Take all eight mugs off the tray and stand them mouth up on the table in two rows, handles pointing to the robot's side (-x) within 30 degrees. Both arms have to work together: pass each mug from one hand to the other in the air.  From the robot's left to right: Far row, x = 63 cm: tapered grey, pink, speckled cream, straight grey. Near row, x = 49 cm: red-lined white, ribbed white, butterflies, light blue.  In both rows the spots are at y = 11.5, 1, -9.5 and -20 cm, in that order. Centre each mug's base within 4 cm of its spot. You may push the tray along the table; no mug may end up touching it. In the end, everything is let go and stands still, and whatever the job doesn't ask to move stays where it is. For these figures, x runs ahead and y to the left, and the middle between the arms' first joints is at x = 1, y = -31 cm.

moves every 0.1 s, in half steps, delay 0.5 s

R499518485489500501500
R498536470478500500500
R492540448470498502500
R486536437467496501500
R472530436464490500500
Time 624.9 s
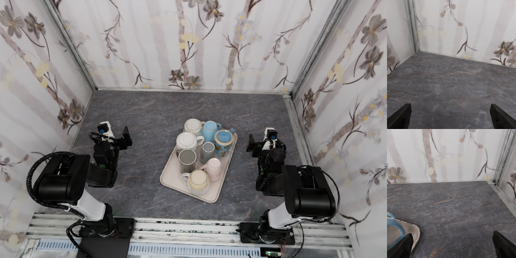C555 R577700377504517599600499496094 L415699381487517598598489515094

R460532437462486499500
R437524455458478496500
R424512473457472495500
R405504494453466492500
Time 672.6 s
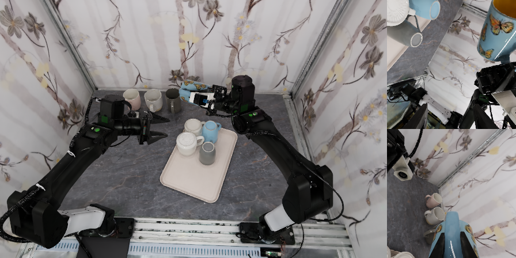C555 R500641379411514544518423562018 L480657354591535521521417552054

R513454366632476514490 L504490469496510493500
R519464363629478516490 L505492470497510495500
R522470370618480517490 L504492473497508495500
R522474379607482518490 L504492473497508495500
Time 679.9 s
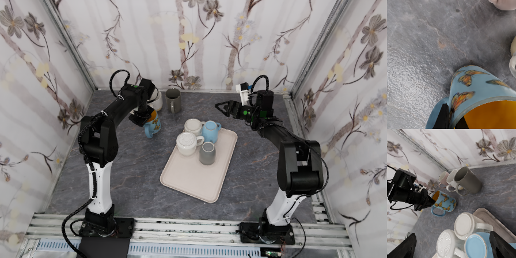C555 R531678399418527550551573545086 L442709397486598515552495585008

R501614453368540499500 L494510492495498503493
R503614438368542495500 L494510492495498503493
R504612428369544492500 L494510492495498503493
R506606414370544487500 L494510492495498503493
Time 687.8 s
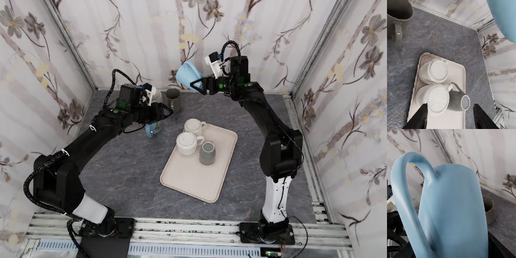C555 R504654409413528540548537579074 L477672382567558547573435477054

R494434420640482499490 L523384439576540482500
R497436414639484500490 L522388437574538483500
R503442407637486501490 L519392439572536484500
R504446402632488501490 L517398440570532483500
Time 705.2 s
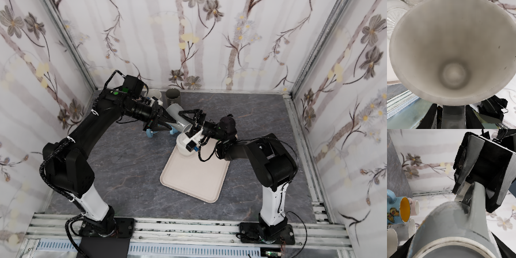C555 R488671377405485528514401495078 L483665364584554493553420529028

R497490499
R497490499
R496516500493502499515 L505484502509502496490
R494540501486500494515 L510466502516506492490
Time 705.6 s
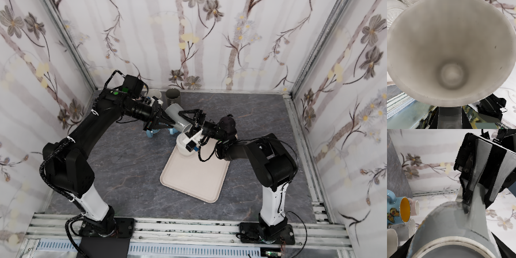C555 R488671377405485528514401495078 L483665364585553493552420529014

R494540501486500494514 L494470523525504496490
R498548501487498491500 L479470544532502502490
R498554501485496487500 L457466575546498511490
R496564502481496485500 L438462600557494516490
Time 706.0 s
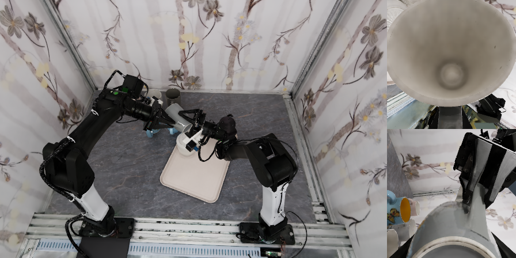C555 R488671377405485528515401496079 L484665364585552494552420529014

R496584520472496476500 L416456623568492524490
R498604537461498468500 L407452632575494529490
R505624555449498456500 L397450634578496535490
R514648563438498448500 L390454633578496539490
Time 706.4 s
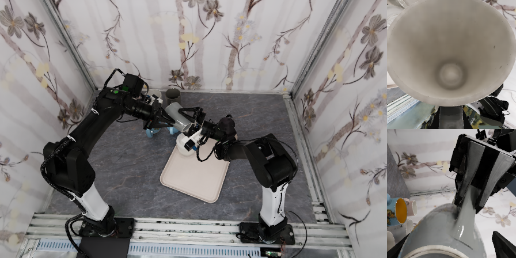C555 R487669377406482530518402496092 L482665368582557498555420524013

R525658563430496446500 L379458633577494542490
R529666553423492445500 L373458635577494546490
R535668534419490446500 L366464634576492549490
R538670519414488449500 L363462633575492552490
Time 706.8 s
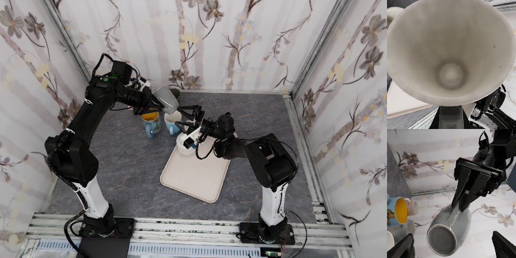C555 R486670381406487531514401501092 L467663388572566521567426507013

R549674500410488451500 L357472625569492553490
R556668487408486455500 L353476621565492554490
R563658470408484459500 L349482614562492556490
R566646458406484464500 L346484608561492559490
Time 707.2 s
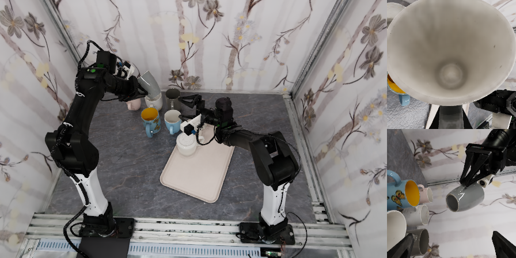C555 R488672393407505536500401516092 L450664404556573540580440496013

R570642443404484470480 L347492597556490559490
R571638433402484473480 L346500591554490558490
R576638419400484479470 L353510582551488553490
R578634410396484485480 L362514578549488549490
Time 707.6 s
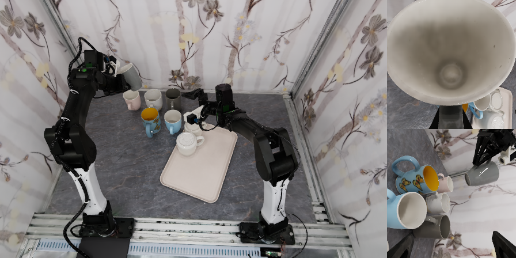C555 R495680402411532533483411542092 L425671420532575558594466493013

R579630398393484491469 L399534566546492538490
R578622392391486497479 L431550559542496526490
R574612385387488503489 L464552549535500516490
R572600381386492508500 L480546546532502511490
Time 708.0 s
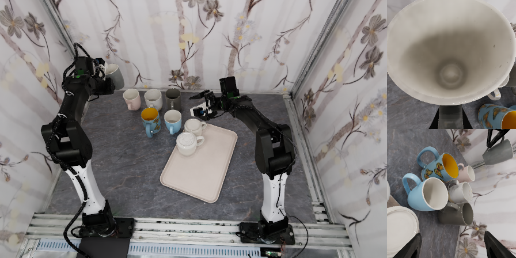C555 R504686403416550522473428564064 L403682427510574567599491496013

R564586387393496514500 L484518544531502509490
R557572395399500517500 L483498542533502508490
R542558414418502519500 L484478544533502508490
R529546436436504519500 L484472544533502508490
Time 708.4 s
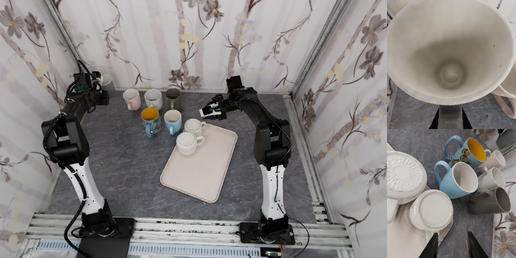C555 R516698399421561503468454583034 L392704428499573568600502500013

R514530444447504520500 L485478537526502507490
R504518449454504521500 L486486530521502505490
R499514449456504520500 L494492519513502503490
R499516449458502519500 L503506505504502498490
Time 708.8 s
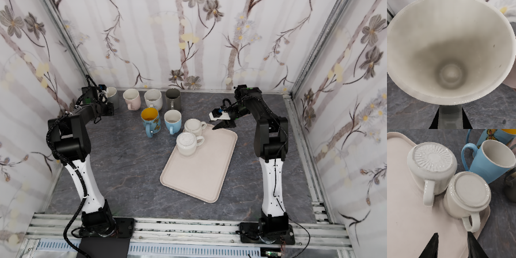C555 R525708393422561487468479592034 L392717427499575567600501500013

R499516449458502519500 L502504504
R500516451458502519500 L500504504
R499514453459504516500 L500502504
R499504458464504513500 L500504504
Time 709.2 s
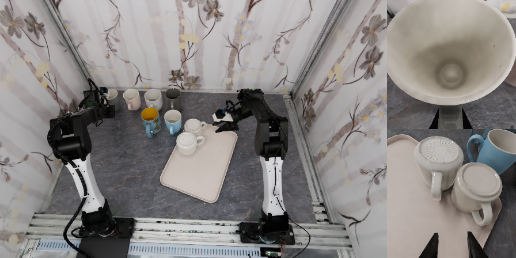C555 R528711392421560483469485594034 L392721428499573568600502499013

R495490464473502509500 L500504504
R495486469479502506500 L500504504
R497490472481502503500 L500502504
R500496478484500499500 L500502504
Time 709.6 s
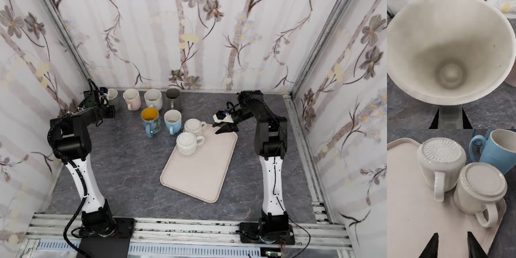C555 R528713390420556480469489594034 L392721428499573568600502499013

R500494487490500498500
R500494496
hold
hold
